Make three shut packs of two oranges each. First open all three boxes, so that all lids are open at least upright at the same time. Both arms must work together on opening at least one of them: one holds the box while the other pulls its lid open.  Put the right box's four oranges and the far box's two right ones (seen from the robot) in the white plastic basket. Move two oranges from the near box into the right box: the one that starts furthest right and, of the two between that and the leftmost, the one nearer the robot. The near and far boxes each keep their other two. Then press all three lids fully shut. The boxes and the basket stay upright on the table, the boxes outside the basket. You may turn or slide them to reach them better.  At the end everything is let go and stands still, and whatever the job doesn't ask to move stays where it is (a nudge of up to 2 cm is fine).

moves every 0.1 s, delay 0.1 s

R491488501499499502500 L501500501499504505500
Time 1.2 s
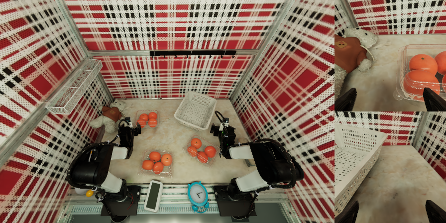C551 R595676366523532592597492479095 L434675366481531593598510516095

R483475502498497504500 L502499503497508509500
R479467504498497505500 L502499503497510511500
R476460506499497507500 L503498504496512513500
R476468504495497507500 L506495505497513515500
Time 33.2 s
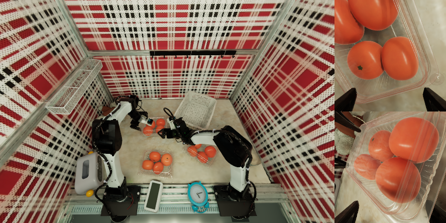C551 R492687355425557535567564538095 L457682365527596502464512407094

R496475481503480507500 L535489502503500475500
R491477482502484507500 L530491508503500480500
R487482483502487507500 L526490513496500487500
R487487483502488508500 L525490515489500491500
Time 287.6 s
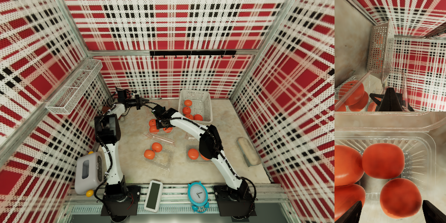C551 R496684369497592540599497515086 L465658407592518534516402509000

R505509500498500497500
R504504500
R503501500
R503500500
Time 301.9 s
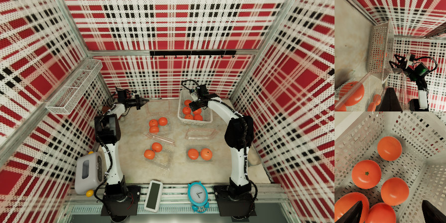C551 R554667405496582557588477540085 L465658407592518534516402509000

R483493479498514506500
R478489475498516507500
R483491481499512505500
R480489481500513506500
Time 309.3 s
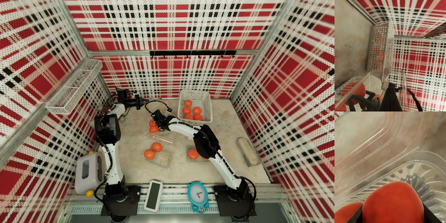C551 R493690382497577564589531468065 L465658407592518534516402509000

R520430494
R515451498
R511474499
R510488498
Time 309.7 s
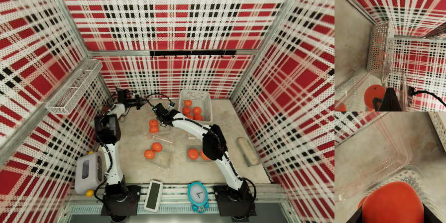C551 R495673381495575566588534468065 L465658407592518534516402509000

R509489498
R507488499
R506488500
R504488500
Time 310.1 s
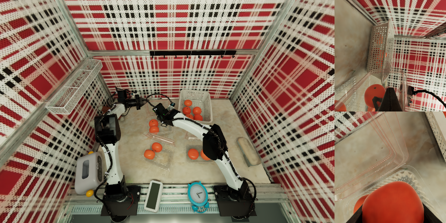C551 R497674380497576565589532467065 L465658407592518534516402509000

R502488499
R500493499
R499501498
R499507498
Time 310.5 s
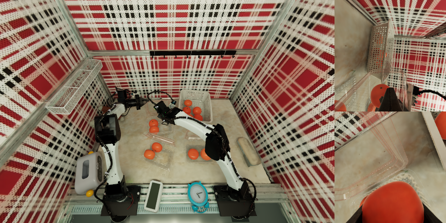C551 R498669381495575566589534468065 L465658407592518534516402509000

R500508499
R499506499
R499505500
R499505500
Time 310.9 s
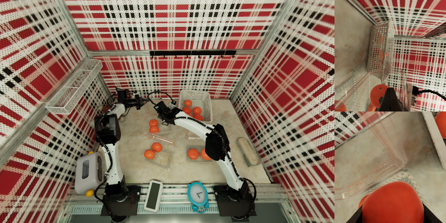C551 R498669380495576565589533468065 L465658407592518534516402509000

R499504500
R499504500
R500504500
R500504501
R500504501
R500504500
R499504500
R500504501
R500504501
R509490493500494494500
R518476484500489488500
R527461481501484483500
R530439482503482483500
R531428489505480484500
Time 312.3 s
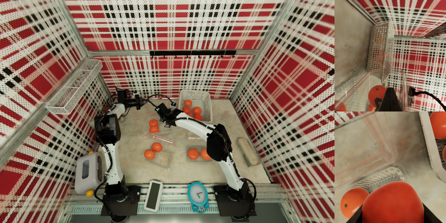C551 R502671376499579561595520477065 L465658407592518534516402509000

R535433493505480482500
R538447498503480479500
R539457501502480478500
R537460505502480478500
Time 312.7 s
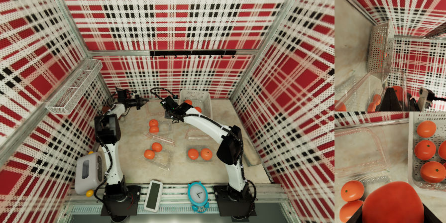C551 R511655375499577563600505496065 L465658407592518534516402509000

R536456508503479479500
R535452513504478481500
R534452516504478482500
R534457519504477483500
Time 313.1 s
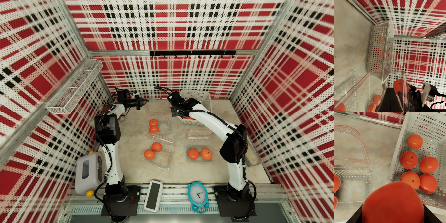C551 R522651379505578562597482515065 L465658407592518534516402509000

R533463521504476483500
R532471523503476483500
R529474527504475484500
R517473521505481490500
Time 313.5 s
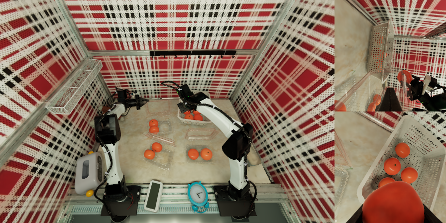C551 R535647388507578562586463536065 L465658407592518534516402509000

R514480524505481490500
R515487527505480490500
R512492526504482491500
R516501529504483491500
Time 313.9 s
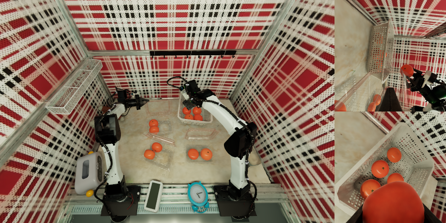C551 R541645393506576564576455547065 L465658407592518534516402509000

R517508531503483490500
R514509530503483490500
R515515529503483490500
R516519529503483490500
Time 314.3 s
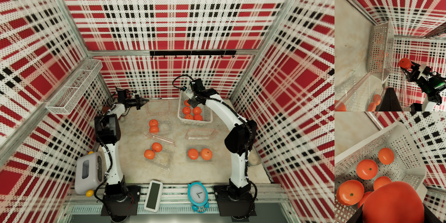C551 R548649401506575566564447556065 L465658407592518534516402509000

R517522529503482490500
R517524530503483491500
R516525529504483491500
R514526528504483492500
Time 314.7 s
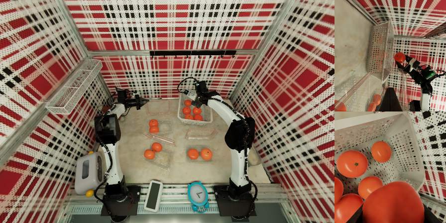C551 R556659409506575565549441564065 L465658407592518534516402509000

R507516521504486494500
R507517521505487495500
R508519520505488496500
R511526521505488496500
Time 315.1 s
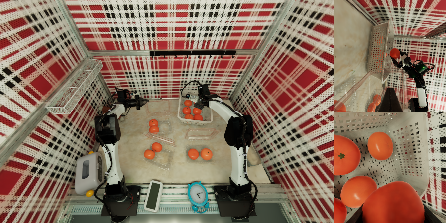C551 R561668414504575566536437569065 L465658407592518534516402509000

R510521518504490497500
R508519519503492498500
R503512519504493499500
R501512519503494500500
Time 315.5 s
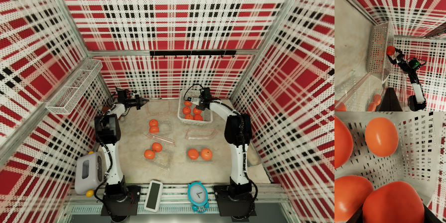C551 R566677418503574567528435570065 L465658407592518534516402509000

R502513516502495501500
R502515512500496501500
R501516508499497501500
R499516506498497501500
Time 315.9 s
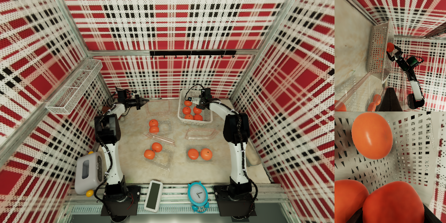C551 R568679424502571571526431568065 L465658407592518534516402509000

R498516504497497501500
R498517503496497501500
R499518503496497501500
R499518501495497501517
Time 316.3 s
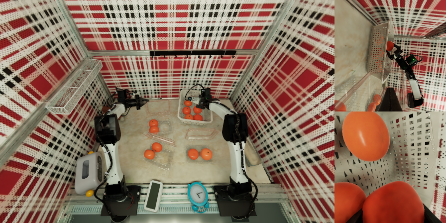C551 R569680426502569572526430567065 L465658407592518534516402509000

R498518500495497501517
R497519496494497501511
R496523493493497501500
R496523492492497501500
